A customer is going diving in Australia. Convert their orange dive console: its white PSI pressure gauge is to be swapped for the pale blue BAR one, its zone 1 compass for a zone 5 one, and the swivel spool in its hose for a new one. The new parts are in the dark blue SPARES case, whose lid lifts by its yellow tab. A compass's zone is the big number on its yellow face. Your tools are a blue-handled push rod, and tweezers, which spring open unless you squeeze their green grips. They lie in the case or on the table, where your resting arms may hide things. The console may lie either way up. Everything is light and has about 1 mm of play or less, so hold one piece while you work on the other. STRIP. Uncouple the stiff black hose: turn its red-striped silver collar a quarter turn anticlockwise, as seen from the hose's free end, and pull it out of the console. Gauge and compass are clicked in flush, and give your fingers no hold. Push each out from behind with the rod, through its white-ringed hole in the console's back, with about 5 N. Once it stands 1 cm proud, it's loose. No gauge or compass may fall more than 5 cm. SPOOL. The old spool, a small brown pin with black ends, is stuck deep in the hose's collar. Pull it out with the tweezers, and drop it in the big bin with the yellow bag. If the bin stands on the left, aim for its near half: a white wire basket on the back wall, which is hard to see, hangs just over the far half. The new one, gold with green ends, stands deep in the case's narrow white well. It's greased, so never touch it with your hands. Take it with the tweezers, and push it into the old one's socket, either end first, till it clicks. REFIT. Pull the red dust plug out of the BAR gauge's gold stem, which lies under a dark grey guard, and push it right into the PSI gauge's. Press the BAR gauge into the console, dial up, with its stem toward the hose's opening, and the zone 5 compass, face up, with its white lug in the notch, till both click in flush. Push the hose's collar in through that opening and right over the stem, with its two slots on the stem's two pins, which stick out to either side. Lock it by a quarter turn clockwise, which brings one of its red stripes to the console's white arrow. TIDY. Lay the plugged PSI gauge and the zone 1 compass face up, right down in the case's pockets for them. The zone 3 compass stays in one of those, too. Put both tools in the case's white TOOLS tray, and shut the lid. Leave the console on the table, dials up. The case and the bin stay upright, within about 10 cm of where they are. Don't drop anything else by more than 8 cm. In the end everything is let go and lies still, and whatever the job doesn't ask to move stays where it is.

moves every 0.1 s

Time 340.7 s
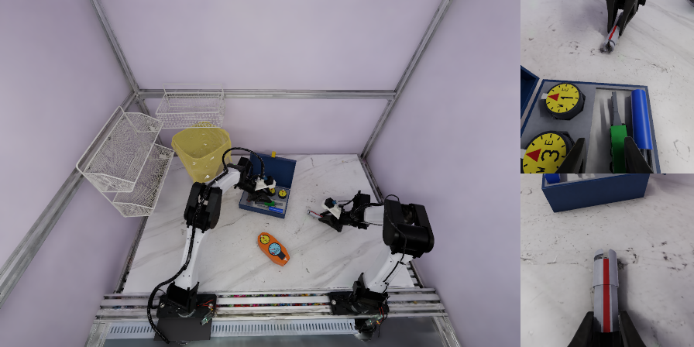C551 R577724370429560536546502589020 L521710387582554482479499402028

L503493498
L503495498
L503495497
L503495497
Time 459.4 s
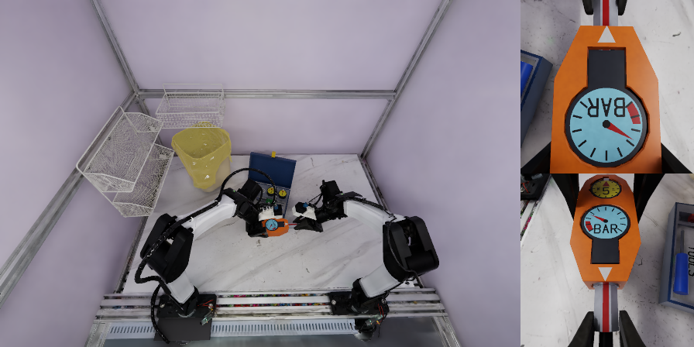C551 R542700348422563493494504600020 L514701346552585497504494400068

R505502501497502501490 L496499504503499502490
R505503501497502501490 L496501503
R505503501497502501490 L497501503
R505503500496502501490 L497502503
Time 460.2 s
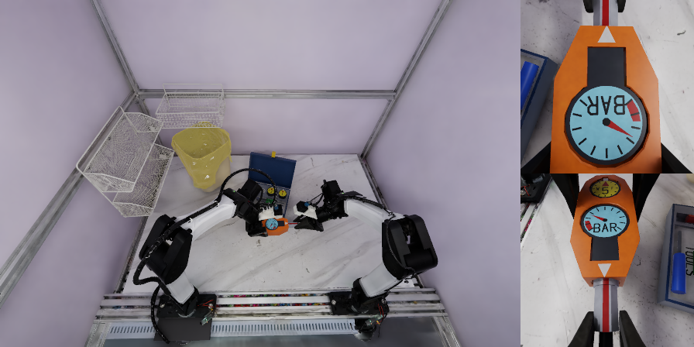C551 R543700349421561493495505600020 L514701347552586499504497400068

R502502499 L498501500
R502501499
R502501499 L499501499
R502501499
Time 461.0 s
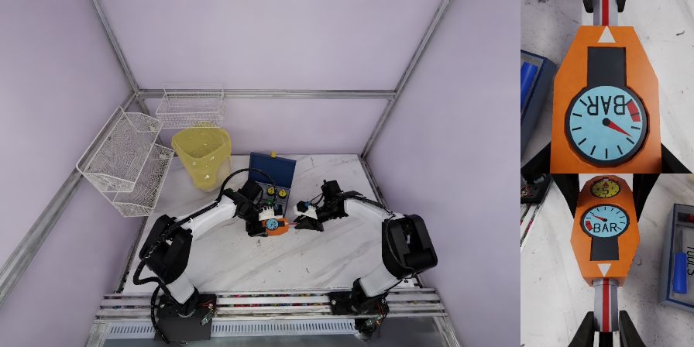C551 R543700349421561492494505600019 L514701347552586499504496400068

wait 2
R498501500
R494501500
R494511500 L499510500
R495520500 L499519501
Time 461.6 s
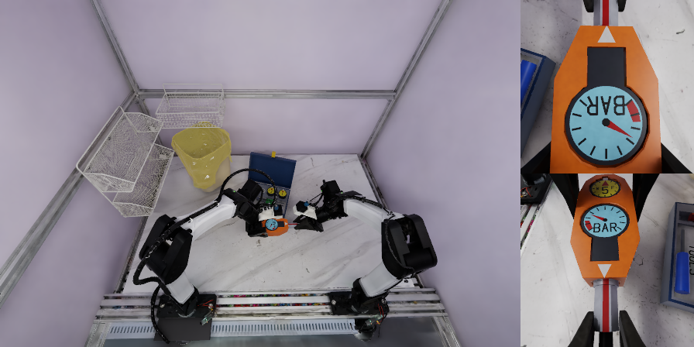C551 R542701349421561492495507600020 L513702347551586499505496400068

R496528501 L500528501
R497535500 L501535500
R499537501 L503537501
R499536501 L503536502
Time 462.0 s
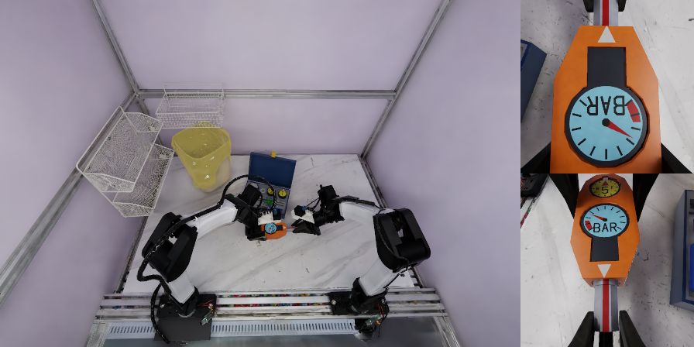C551 R542709348421560490494508600019 L512710346550587499505496400068

R500526502503501499490 L503527502
R500523502503501499490 L503524502
R500521502503501499490 L503522502
R500522501 L503523501
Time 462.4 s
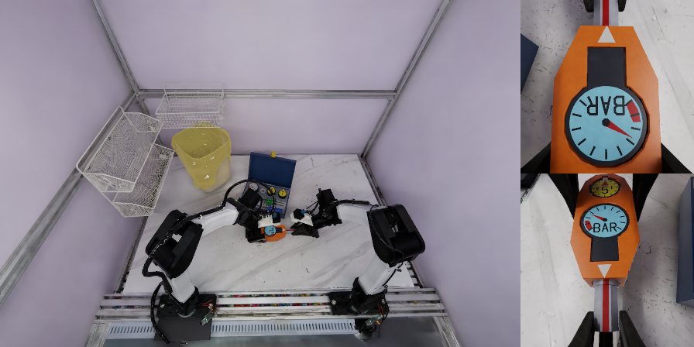C551 R542715348421560491494507600020 L512715347549587500505497400068

R500520500 L503521500
R500517500 L503519500
R500516500 L503517500
R500515500 L503516500
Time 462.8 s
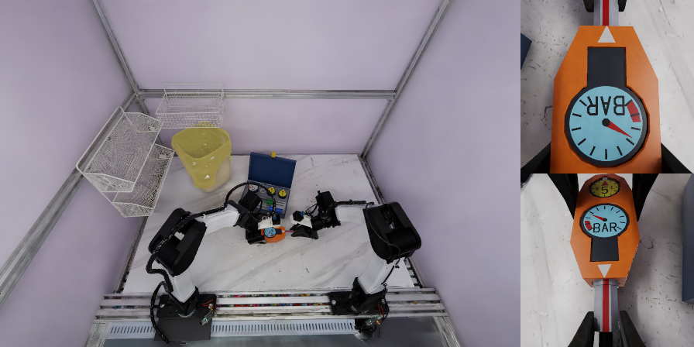C551 R542718349421560491494507600020 L512719347549587500505497400068

R500515500 L503517499
R500515499 L503517499
R500515499 L503516499
R500512499 L503514498
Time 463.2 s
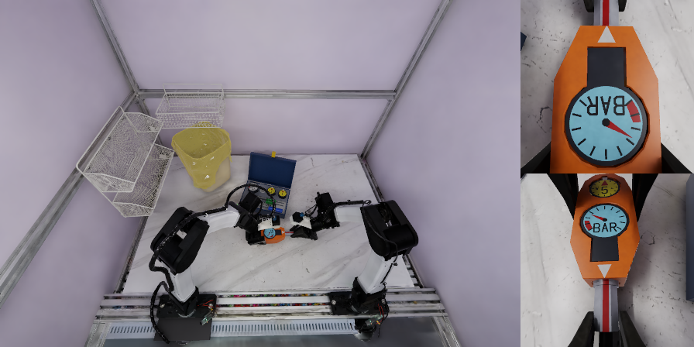C551 R542721349421560492494507600020 L512721347549587500505497400068

R500510499 L503511498
R501508498 L503509498
R501507498 L503509498
R501507498 L503509497
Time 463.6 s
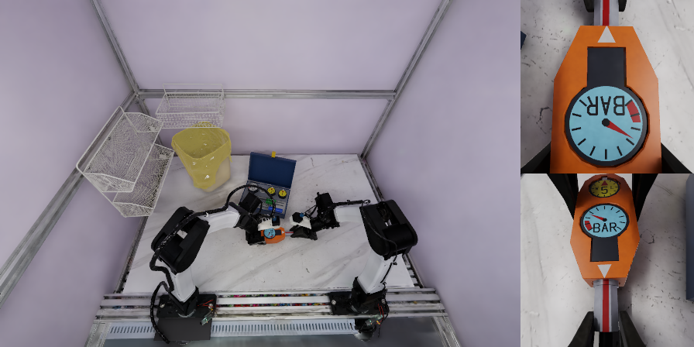C551 R542721349421560492495506600020 L512722347549587501505498400068

R500507497 L503508497
R500505498 L502506497
R499503499 L501503498
R499502499 L501502498
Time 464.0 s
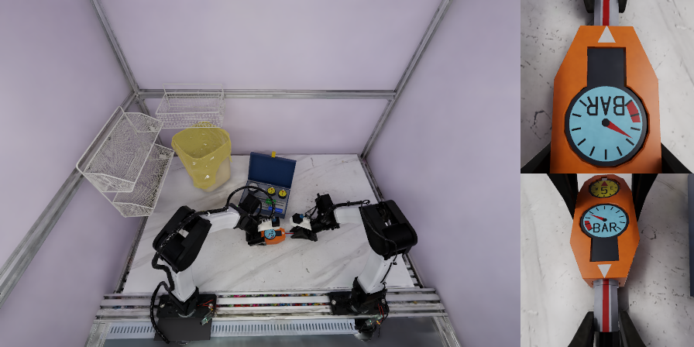C551 R542722349421561493496506600020 L513723347551586500504497400068

R499501499 L501502498
L501501498
L501501498
L500501498
L500501499
R500501500500500499527 L500501499499500500526
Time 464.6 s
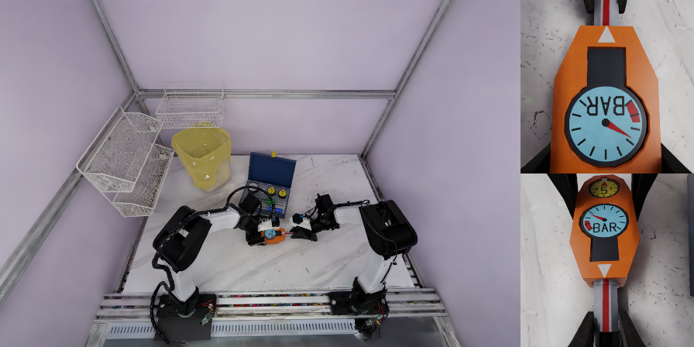C551 R542723349421561493496506600021 L513723347551586500504497400069

R501501500500500499526 L500501499499500500526
R501501500500500499522 L500501499500500501523
R499499498
R499498498 L499499502
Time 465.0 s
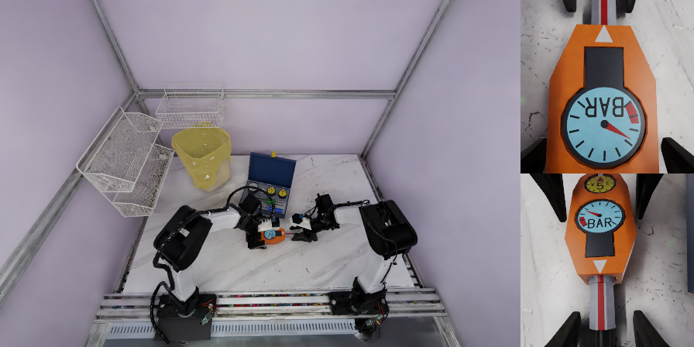C551 R542723349422563494497505600044 L513724346551586498504495400092

R499498498 L499499502
R499498498 L499499502
R499498498 L499499502
R498480499503500504500 L500481503504499497500
R498462499507501507500 L500464503507498494500
R498446500510501510500 L501450509509496492500
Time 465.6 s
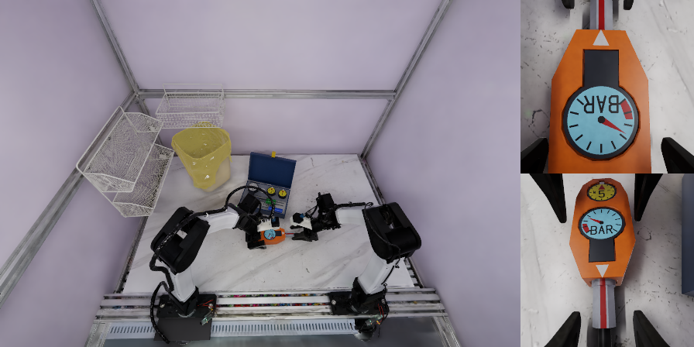C551 R542718349421561497497501600044 L513720346553585500504498400092

R497438499511502512500 L502443514510493490500
R498457497506501509500 L504453526508488491500
R499478495500501506500 L505462537506483491500
R499494495497500504500 L505471538505483493500
